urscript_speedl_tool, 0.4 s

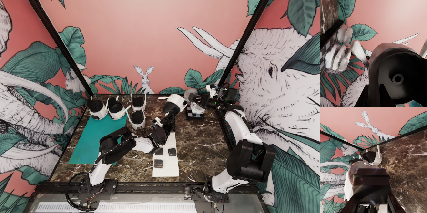R 218 525 487, -75 33 58, 54 80 25, 41. L 87 616 436, 42 -14 90, -42 -91 6, 17. Camera 795, 1 77 64, 100 -1 0

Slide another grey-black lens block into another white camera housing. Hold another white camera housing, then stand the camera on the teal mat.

speedl(in_tool([-0.006, -0.013, 0.022, -0.01, -0.01, -0.02]), a=5) # right
rq_move(255) # right
speedl(in_tool([0.001, 0.004, -0.002, -0.02, 0.03, -0.01]), a=5) # left
rq_move(255) # left
